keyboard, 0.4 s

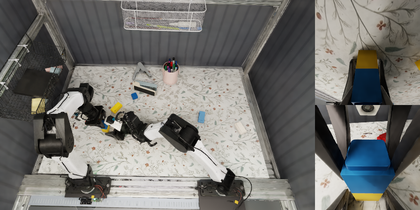R -256 928 439, -92 36 14, 15 0 99, 53. L -272 869 444, 32 94 -6, 15 1 99, 31. Camera 940, 0 84 54, 100 -1 0

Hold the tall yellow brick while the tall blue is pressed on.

R> d40 r15 s7 L> d4 r7 w2 i1 l1 z22
